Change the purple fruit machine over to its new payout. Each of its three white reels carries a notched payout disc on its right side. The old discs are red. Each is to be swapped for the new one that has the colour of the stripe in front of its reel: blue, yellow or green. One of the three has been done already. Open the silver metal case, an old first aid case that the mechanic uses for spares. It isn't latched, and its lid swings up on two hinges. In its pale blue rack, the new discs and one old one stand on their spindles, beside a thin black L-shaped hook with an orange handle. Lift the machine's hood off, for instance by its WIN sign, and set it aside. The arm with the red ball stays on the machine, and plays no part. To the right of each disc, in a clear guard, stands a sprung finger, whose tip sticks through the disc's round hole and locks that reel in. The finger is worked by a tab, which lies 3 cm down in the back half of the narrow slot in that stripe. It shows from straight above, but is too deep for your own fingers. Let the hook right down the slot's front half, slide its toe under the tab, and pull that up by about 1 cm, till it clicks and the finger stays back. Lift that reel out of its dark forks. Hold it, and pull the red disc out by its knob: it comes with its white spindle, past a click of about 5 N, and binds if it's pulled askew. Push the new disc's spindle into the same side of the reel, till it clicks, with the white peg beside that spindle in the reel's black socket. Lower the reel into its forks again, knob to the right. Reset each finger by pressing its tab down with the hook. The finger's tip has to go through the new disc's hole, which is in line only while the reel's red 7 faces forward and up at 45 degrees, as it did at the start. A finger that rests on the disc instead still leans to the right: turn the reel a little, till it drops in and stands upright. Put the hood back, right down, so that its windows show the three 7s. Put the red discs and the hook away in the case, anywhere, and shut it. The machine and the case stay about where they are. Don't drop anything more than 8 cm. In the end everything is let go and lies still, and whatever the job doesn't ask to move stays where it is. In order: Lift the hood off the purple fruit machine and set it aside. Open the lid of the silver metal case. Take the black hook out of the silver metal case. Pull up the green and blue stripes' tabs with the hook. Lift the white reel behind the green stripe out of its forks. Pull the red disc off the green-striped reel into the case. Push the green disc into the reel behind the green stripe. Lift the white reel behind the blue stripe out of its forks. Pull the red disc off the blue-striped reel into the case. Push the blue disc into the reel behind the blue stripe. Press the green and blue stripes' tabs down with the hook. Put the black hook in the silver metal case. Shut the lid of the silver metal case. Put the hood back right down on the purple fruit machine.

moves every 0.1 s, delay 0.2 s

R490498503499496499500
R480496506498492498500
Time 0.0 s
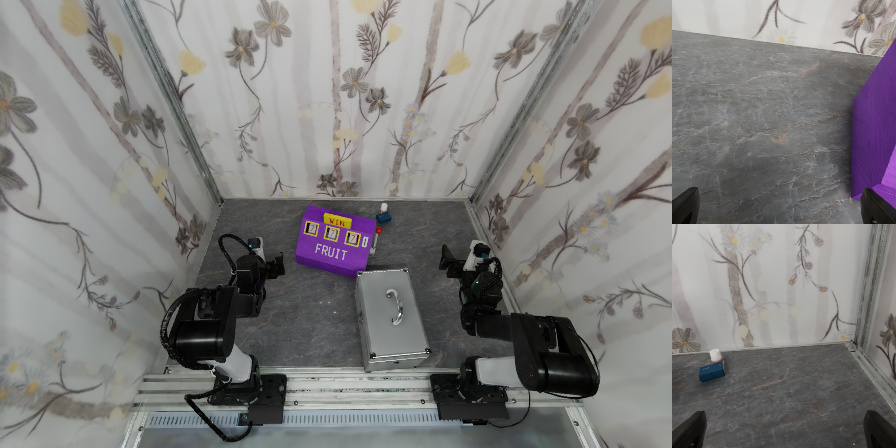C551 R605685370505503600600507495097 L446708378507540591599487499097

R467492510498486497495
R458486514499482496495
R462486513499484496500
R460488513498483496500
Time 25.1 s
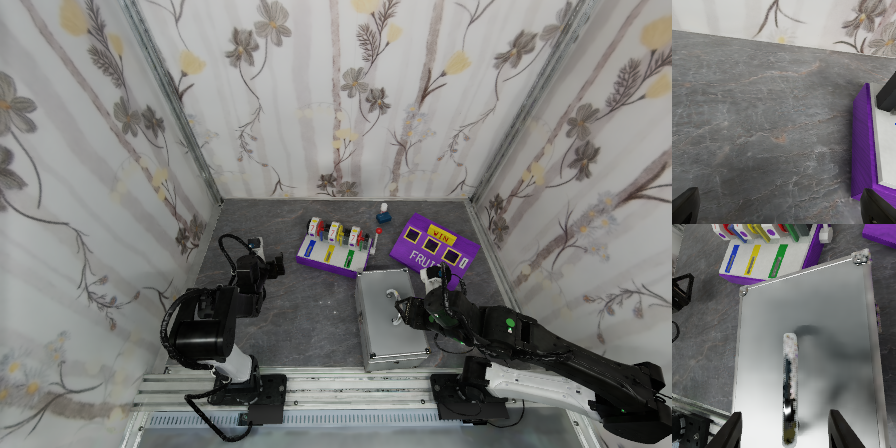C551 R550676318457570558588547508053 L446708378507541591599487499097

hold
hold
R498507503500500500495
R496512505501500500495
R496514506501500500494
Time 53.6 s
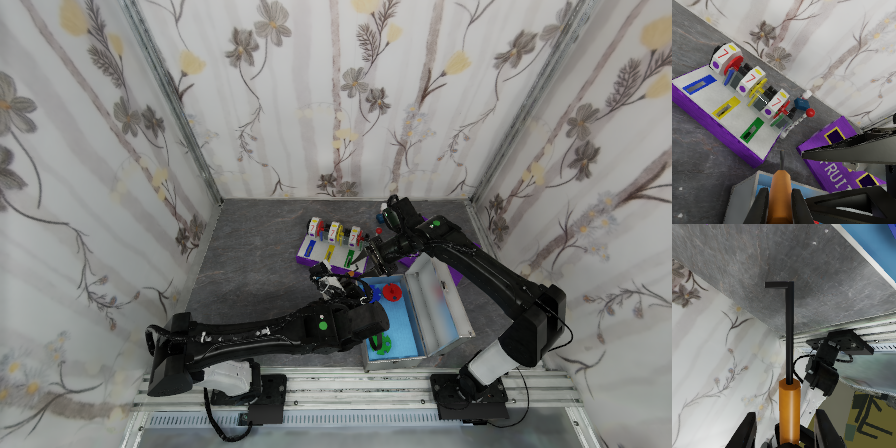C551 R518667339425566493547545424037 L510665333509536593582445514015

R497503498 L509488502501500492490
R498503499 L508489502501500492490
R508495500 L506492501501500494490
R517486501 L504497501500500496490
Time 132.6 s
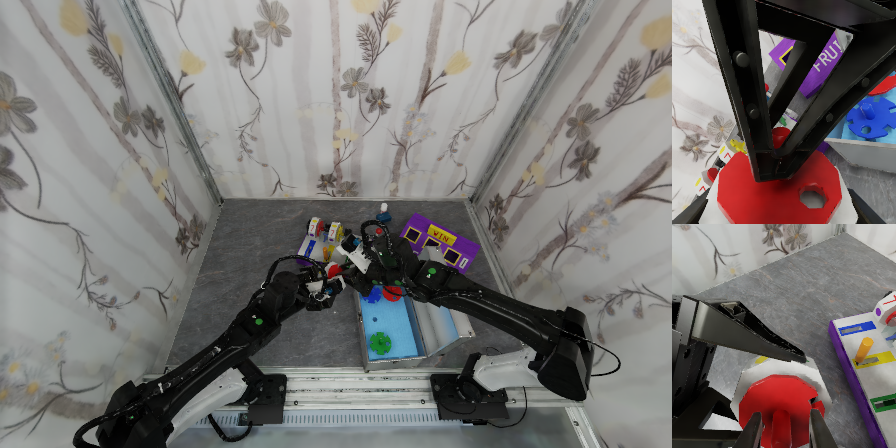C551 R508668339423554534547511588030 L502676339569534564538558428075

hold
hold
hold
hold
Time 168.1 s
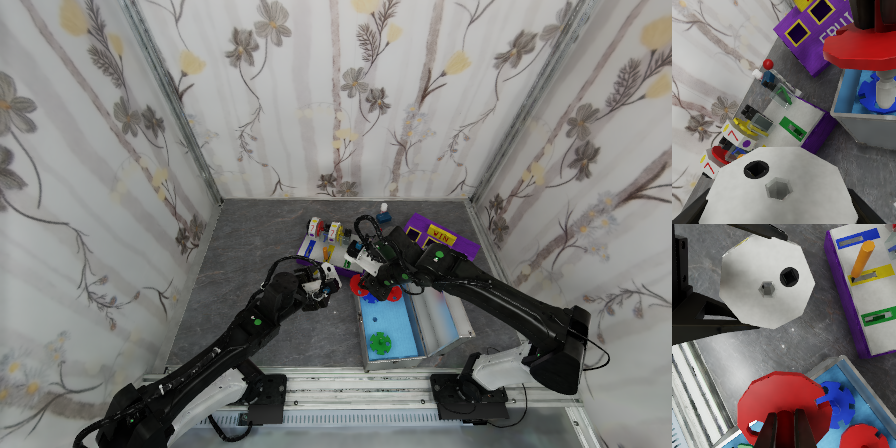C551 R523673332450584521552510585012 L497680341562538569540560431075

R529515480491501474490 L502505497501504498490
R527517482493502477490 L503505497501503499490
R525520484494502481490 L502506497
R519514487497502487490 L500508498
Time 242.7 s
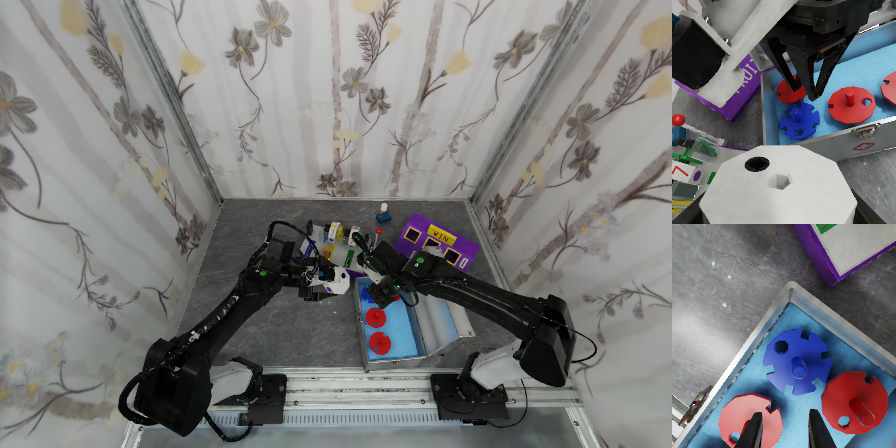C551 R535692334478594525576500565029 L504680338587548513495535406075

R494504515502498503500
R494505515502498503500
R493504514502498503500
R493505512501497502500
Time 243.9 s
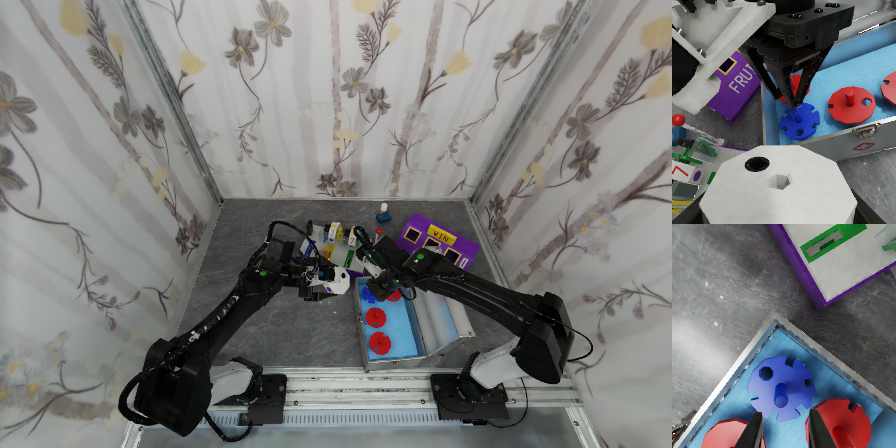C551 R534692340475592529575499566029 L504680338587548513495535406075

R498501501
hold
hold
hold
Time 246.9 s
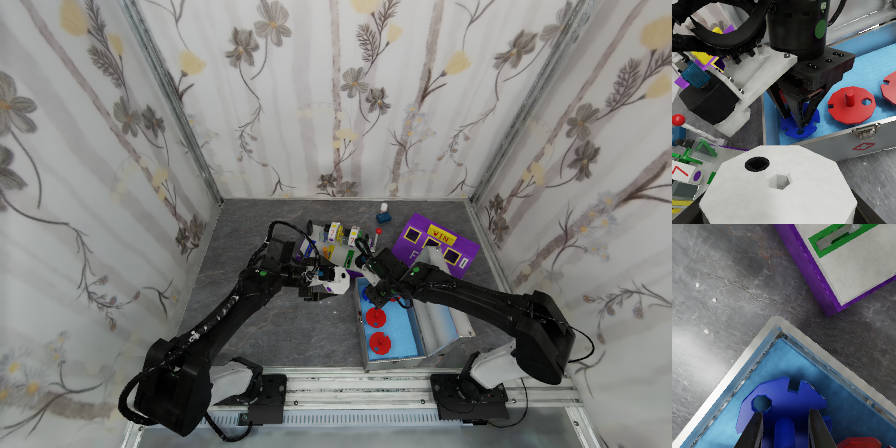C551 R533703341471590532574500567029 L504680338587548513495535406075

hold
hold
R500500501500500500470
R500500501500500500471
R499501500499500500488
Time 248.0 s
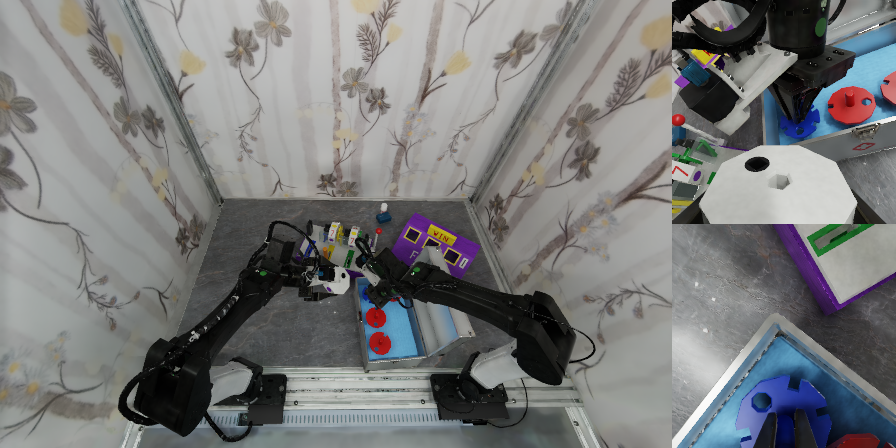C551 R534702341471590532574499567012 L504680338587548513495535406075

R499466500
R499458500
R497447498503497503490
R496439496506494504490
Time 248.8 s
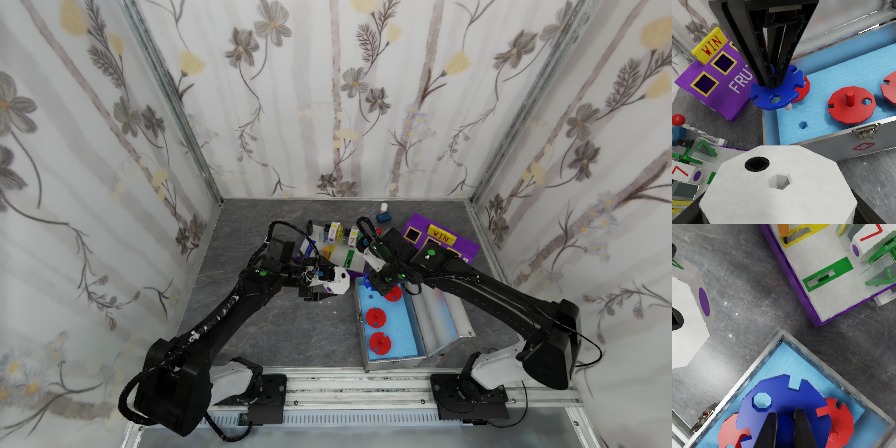C551 R532680340468588535571498571012 L504680338587548513495535406075

R483478492516478510490
R480476494518478512490
R479474496519478513490
R479472496519477514490
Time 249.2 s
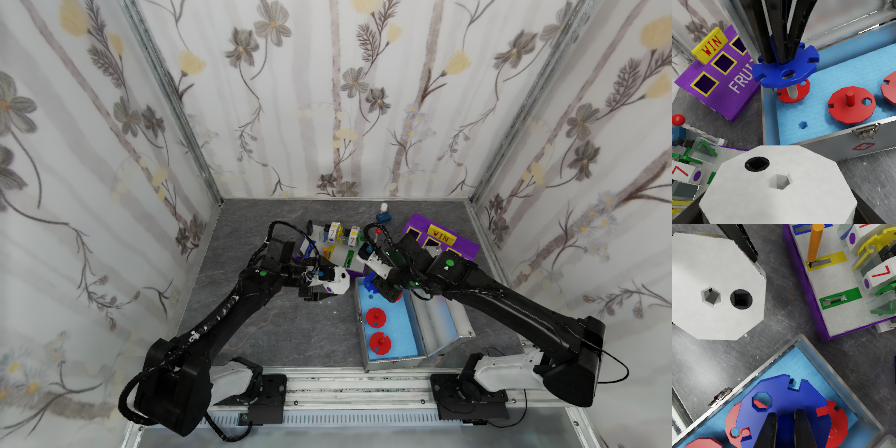C551 R531674335455581537555493583012 L504680338587548513495535406075

R478472496519477515490
R479472497520477515490
R480473497520477515490
R481473498520477515490
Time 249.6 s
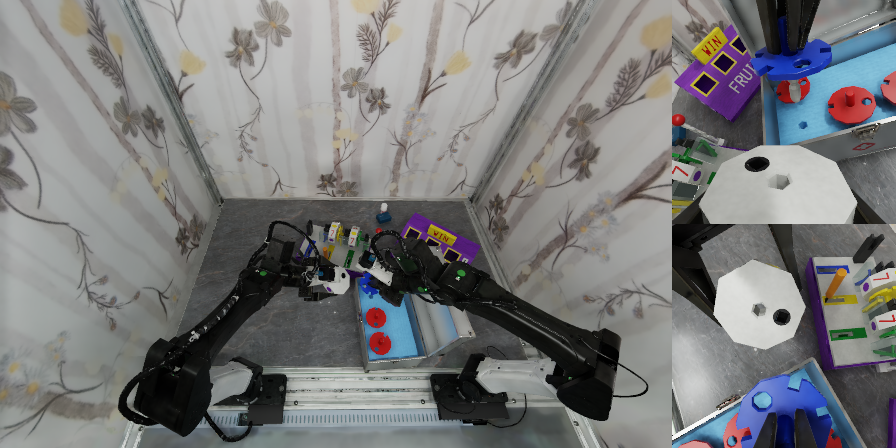C551 R528671333442573537540486591012 L504680338587548513495535406075

R482473499520477516490
R482473498521477516490
R483474498521476516490
R483473497521476516490
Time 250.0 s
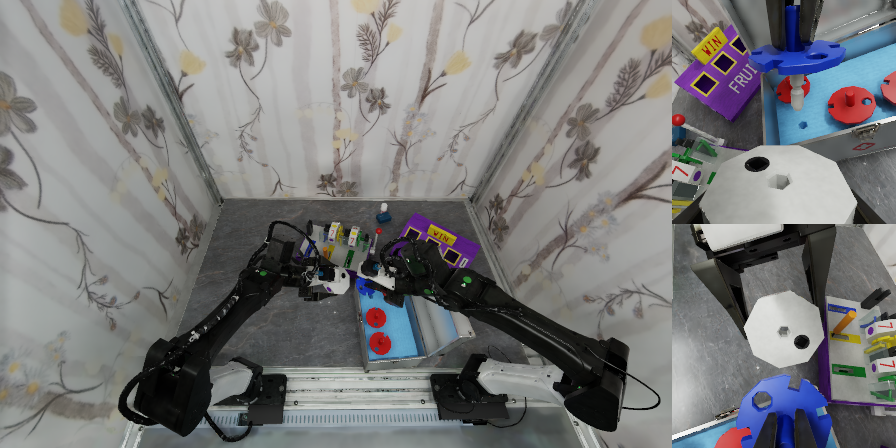C551 R525669331427561532520475595012 L504680338587548513495535406075

R482477499520479515490
R481482500517482514490
R483484500514486512490
R485487503511490509490
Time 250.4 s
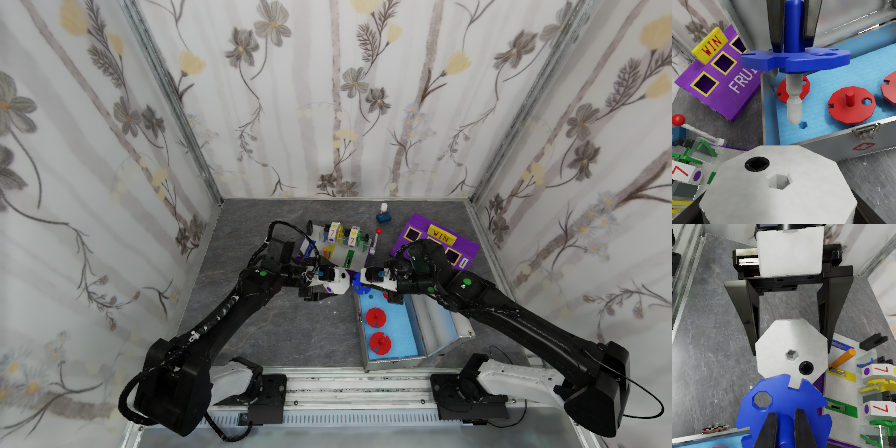C551 R522667331417550524505464593012 L504680338587548513495535406075

R486490505508494507490
R487494506506496506490
R488496506505497505490
R488497505505497505490
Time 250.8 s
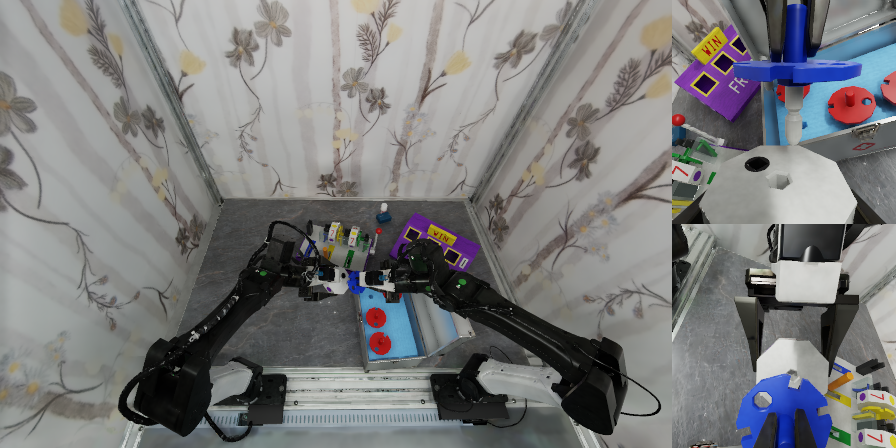C551 R519667331414545521501460591012 L504680338587548513495535406075

R490495504505497505490
R493493503505498505490
R494492502504498505490
R494491502504498505490
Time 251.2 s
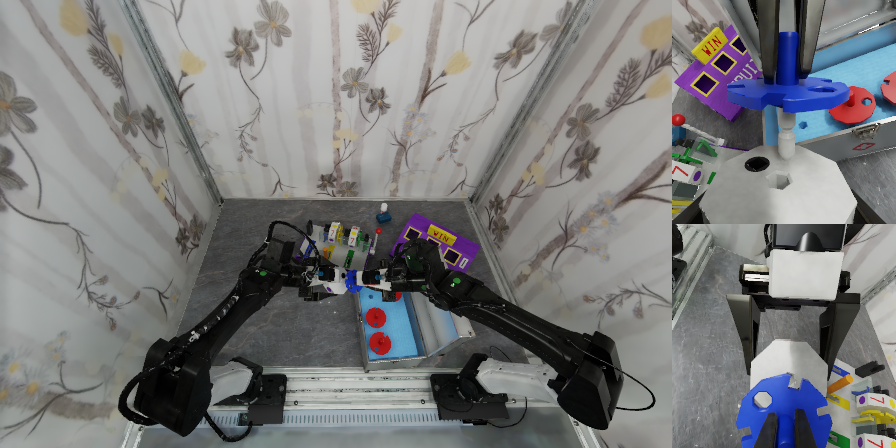C551 R518668333413545522501459591012 L504680338587548513495535406075

R495492501504498504490
R495492501504498504490
R495493501503498504490
R496495500502498503490
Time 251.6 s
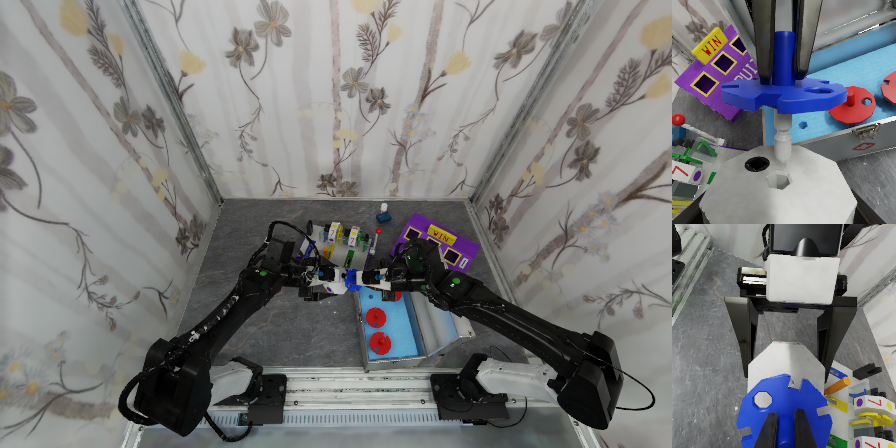C551 R517667333412543522502457590012 L504680338587548513495535406075

R498497500
hold
hold
hold
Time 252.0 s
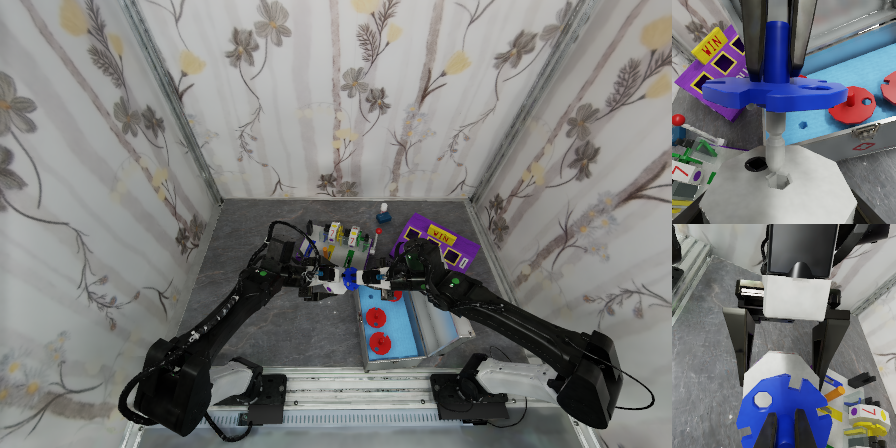C551 R516665333411540521501455589012 L504680338587548513495535406075

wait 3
L501498500
L501496501
L502495500
L504493499
L505492499
L505490499
L506489499
L506488499
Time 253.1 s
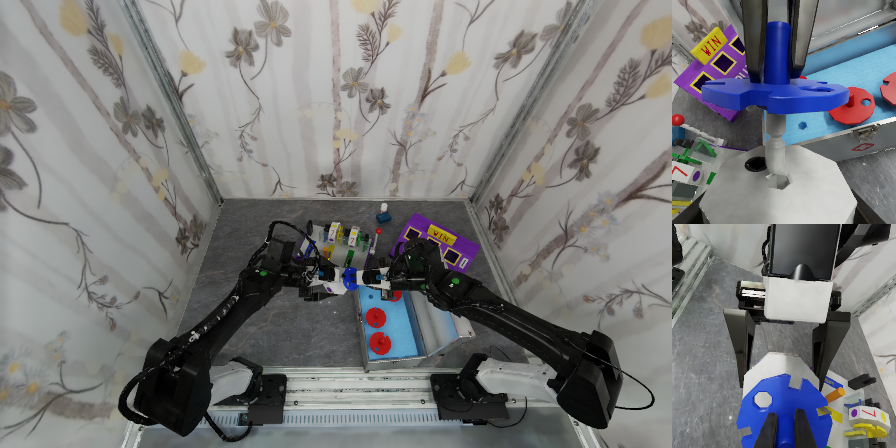C551 R516665333411540521501455589012 L505680338587548512494534406075

R500501500 L505489499503496501490
R500502500 L505489500506494501490
R499503501 L506488499506495500490
R499503502 L506490499504496499490
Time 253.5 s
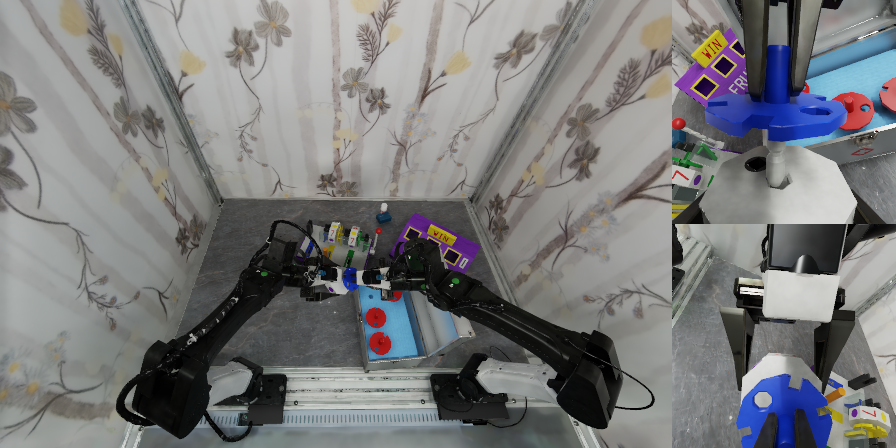C551 R516666333411540521501455590012 L506678337586548514495535407075

R499506503500502498490 L507492500502498499490
R499507504499502498490 L507491500
R500508504499502498490 L508487499503500498490
R500509504499502498490 L509484499503500497490
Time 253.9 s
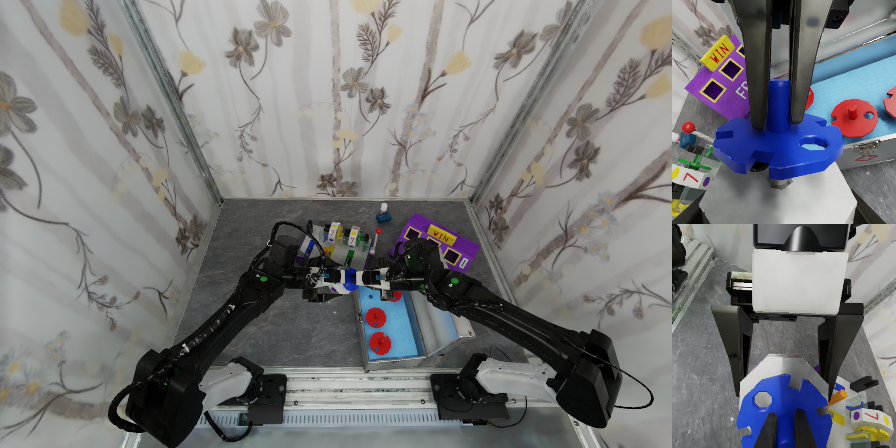C551 R516666333410540520500456590012 L507676336586548517497538408075

R500508503499502498490 L509483498504501497490
R500508504499503498490 L509480498505502496490
R501508504499503497490 L509477499506502495490
R501509504499503497490 L509476499506502494490
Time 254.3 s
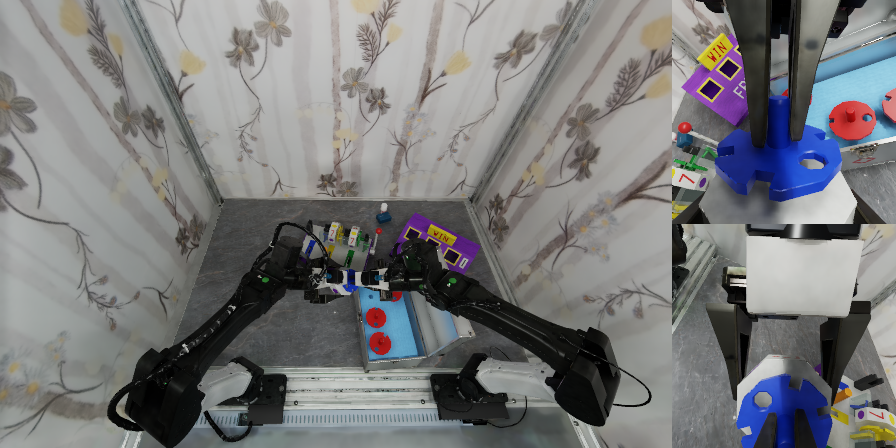C551 R516667333411541519499457590012 L508676335586549517497537407075

R502510504499503497490 L510474499506503493490
R502512504498503496490 L510472499507504493490
R502512504498503496490 L510473499507504493490
R502512503498503496490 L509473499507503493490
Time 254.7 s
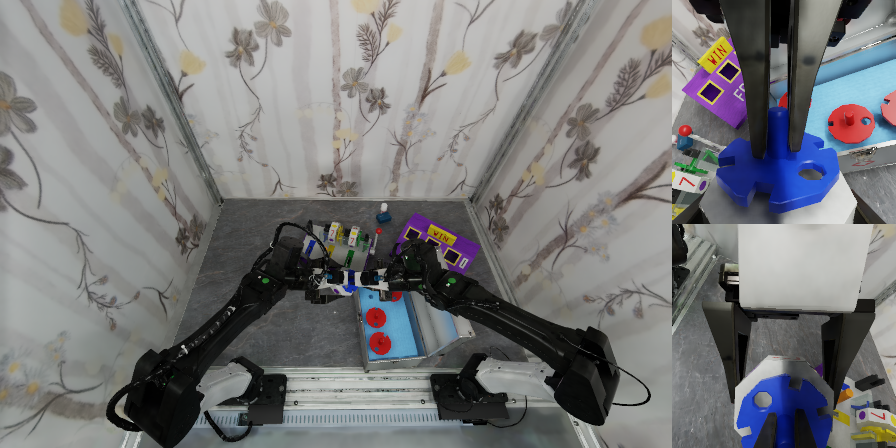C551 R515668333411541519499457590012 L509675335586548517497537407075

R503511503498503496490 L509474499507503493490
R503511503498503496490 L509474500507503494490
R503511503498503496490 L508475500507503494490
R503511503498503496490 L507476500506503494490
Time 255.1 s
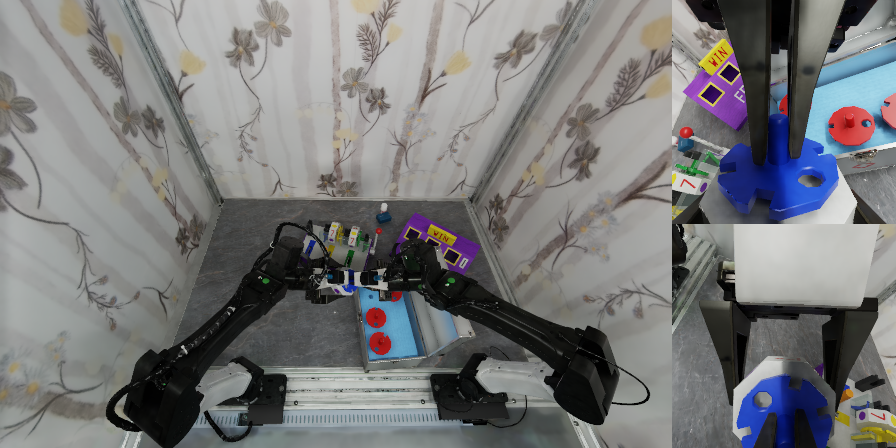C551 R515668333411541519499457590012 L509674335586547517497538408075

R503511503498503496490 L507477500506503494490
R503511503498503496490 L507478500506503495490
R503511502498503496490 L507478500506503495490
R503513501497503496490 L507480499506504495490
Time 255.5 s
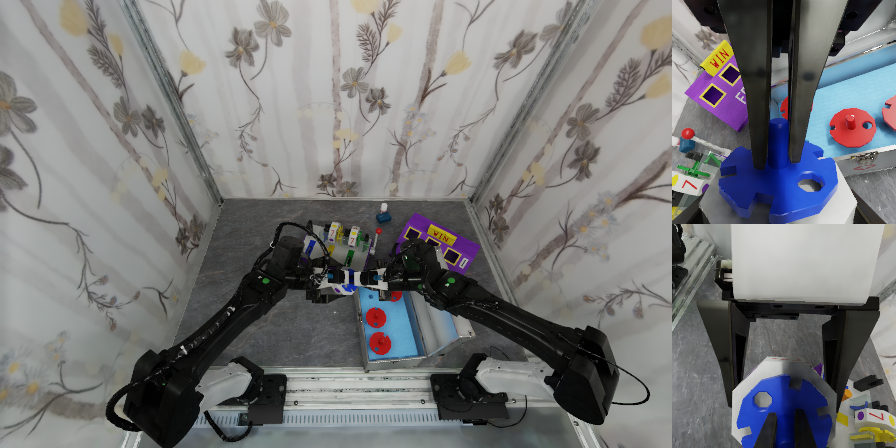C551 R515667333411540520500456590012 L509674335586547518498538408075

R503514501496502495490 L506482498505504495490
R503517500495502495490 L506485498505504495490
R502518500495502494490 L506486497504504495490
R502518500495502494490 L506486497504504495490
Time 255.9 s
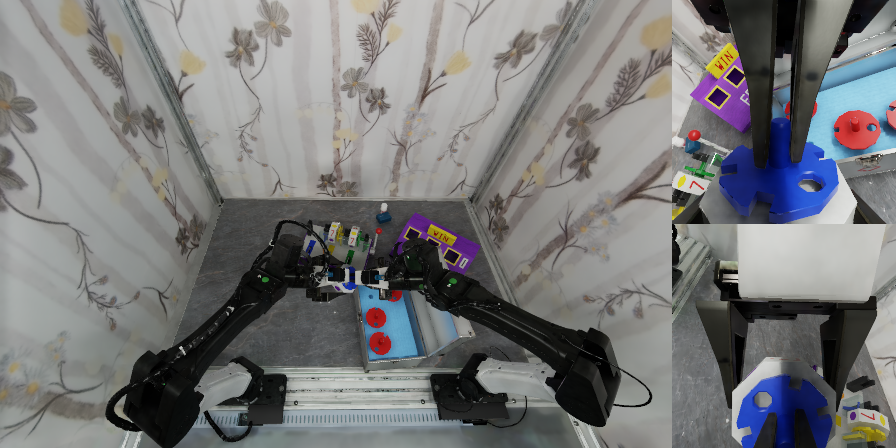C551 R515666333410539521501454589012 L510672335587547518498539408075

R502515500496501495490 L504490498503503496490
R502513500496501496490 L503493499503502497490
R501511500497501497490 L502495499502501498490
R501509500497501497490 L501498500501500499490
R501507500498500498490 L500501501501500500490
R500505500 L498504501500499501490
R500505500 L499504501
R500505499 L499504501
R500505500 L499504501
R500505500 L499504501
R500505500 L499504501
R501505500 L499504501
R500505500 L499504501
R500505499 L499504501
R500505499 L499504501
R500506500498500498520 L499504501
R500506500498500498520 L499504501
R500506499498500498517 L499504501
R500505500 L498506497497500502490
R500505500 L498507497497500502490
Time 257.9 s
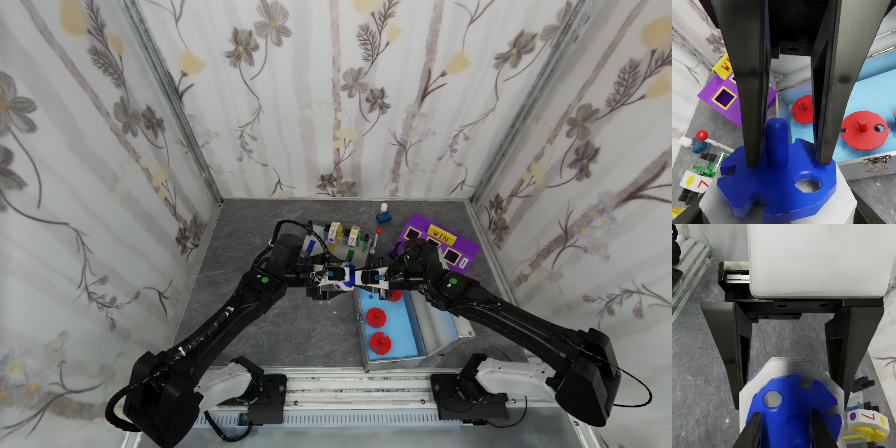C551 R515666333410539521501454589030 L510671337587546521500542409075

R500505500 L498507497497500502490
R508496496 L498507497497500502490
R515487492 L499506497497501501490
R520483491492504499500 L495507508500499504490
R520476491487508501500 L491508519503498507490
R516473494485510504500 L486512536505494511490
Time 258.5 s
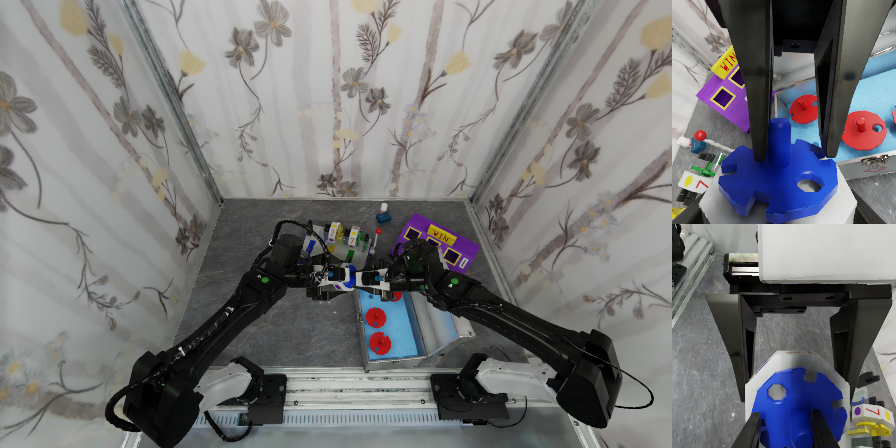C551 R517667332412543521500457590031 L510671336587546520499541409075

R512470496485510506500 L481518548506491515490
R509470498487510507500 L477526549504489517490
R507471499488510508500 L474530549504488519490
R506470499488510508500 L472531550504487520490
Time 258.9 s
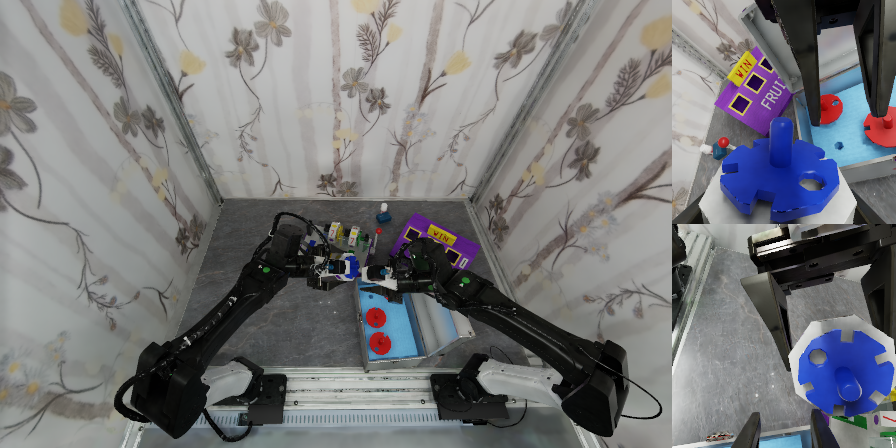C551 R522667331416550521508473596031 L510668344586545523497551414075

R505469500489510509500 L471530551504487520490
R505468501489510509500 L470531552504486520490
R504469501489510509500 L468532552505486521490
R504469501489510509500 L468532551504486521490
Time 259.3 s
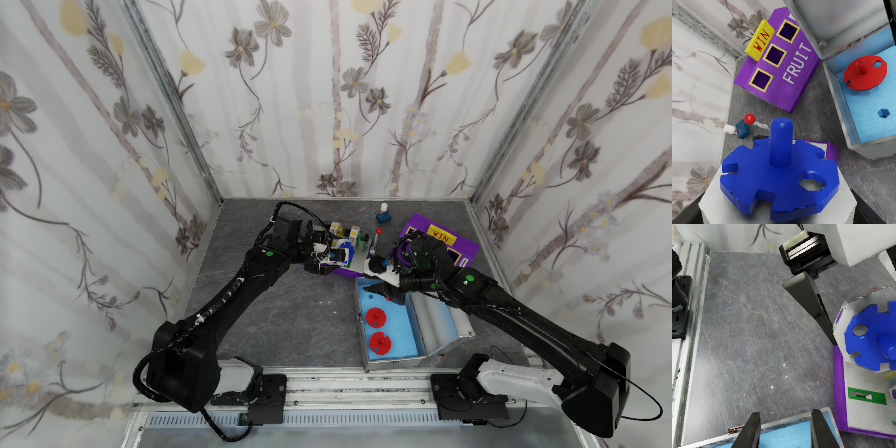C551 R525667331419554522519488598031 L507669357580550533496559420075

R504470501489510509500 L467531552505486521490
R504471501489510509500 L466531553505486520490
R503472502489510508500 L465531552505486520490
R503473502489510508500 L465530554505485520490
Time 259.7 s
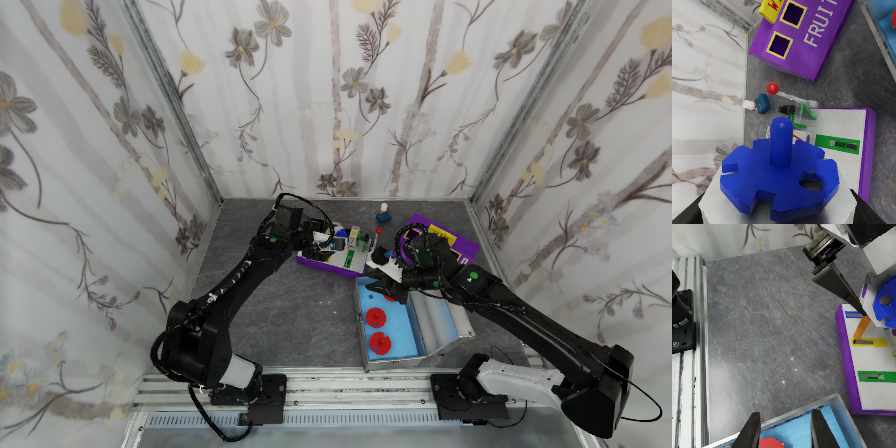C551 R527666331421556522529503596031 L503672370571555543493567426075

R502473502489510508500 L465528555506485520490
R503475503488510508500 L465526554507485519490
R503476503487510508500 L463527554507485519490
R502476503487511508500 L463527553506485519490
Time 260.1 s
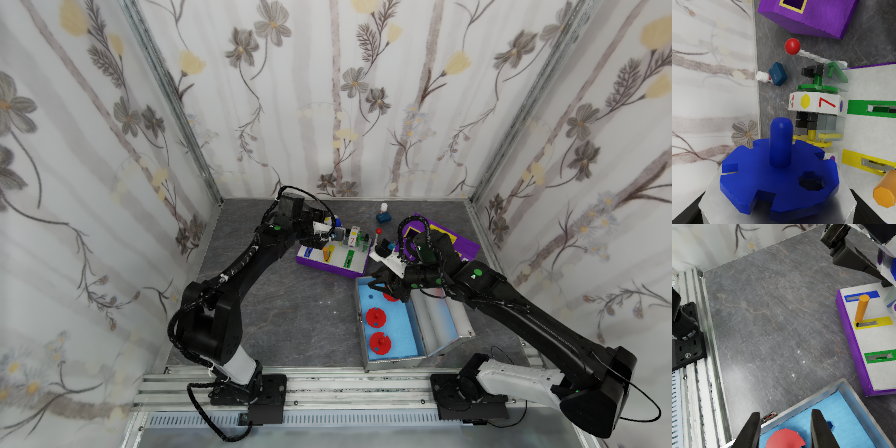C551 R528665331423559523539517590031 L499674384562558553490573433075

R501476501489509508500 L464526549505486518490
R501475500487510508500 L466529542504486517490
R502475502486511508500 L467532534502487515490
R501475502489509508500 L470532527500488513490
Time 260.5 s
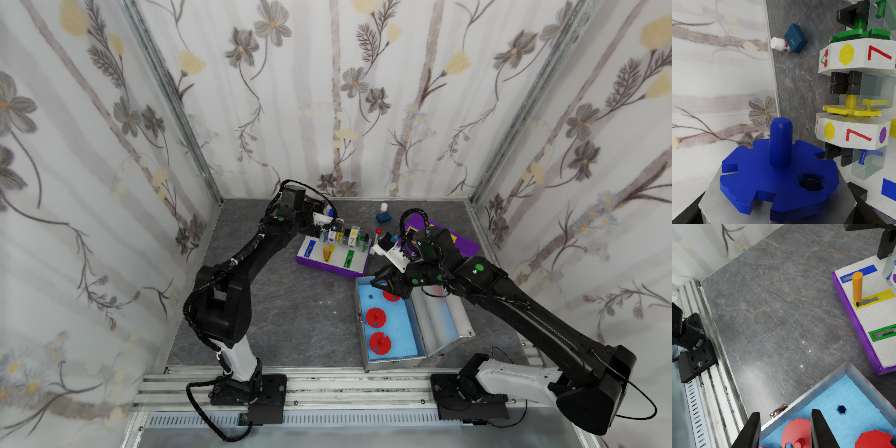C551 R530665331425563522549530582031 L495676397552558563485579440075

R501476501489509508500 L472533521499489510490
R501477499490508508500 L473532517498489509490
R500476500490507508500 L474533514497490508490
R498475500493505509500 L474536511495490508490
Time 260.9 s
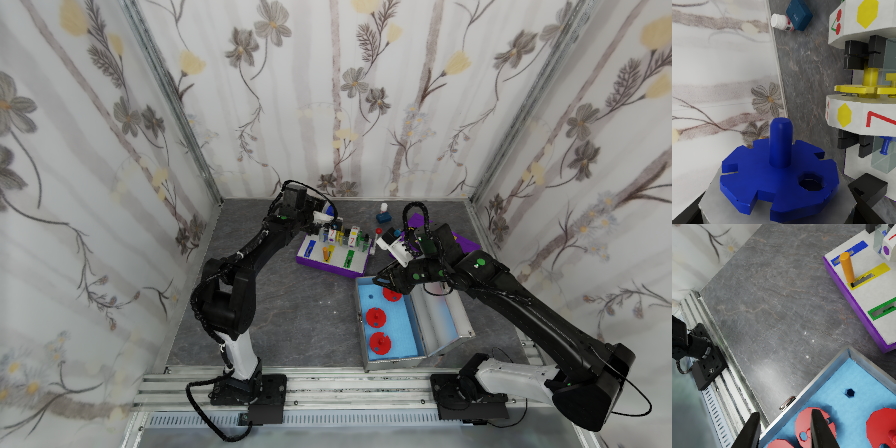C551 R532665332428566521559543568031 L494678403547557568482581444075

R499475500490507509500 L474538508494490508490
R500475500487509509500 L474538506493490507490
R501475500484511509500 L474537506492490507490
R501475500483512509500 L475536506492490507490
